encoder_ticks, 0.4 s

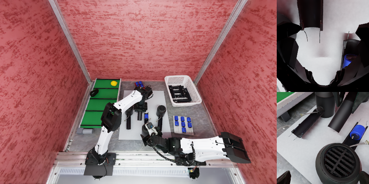R joints 80 71 31 -4 35 30, 151 -12 111, 67 49 -56, 58 -81 -1, 89. L joints -40 124 112 -79 0 -39, 316 38 103, -1 1 -100, -2 -100 -1, 34. Camera -119 57 893, 63 0 -78, 0 -100 1
2959,2854,2400,2008,2444,2387,89,1596,3460,3320,1152,2049,1604,34

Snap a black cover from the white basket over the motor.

2953,2862,2397,2026,2515,2403,90,1596,3460,3318,1152,2049,1604,0
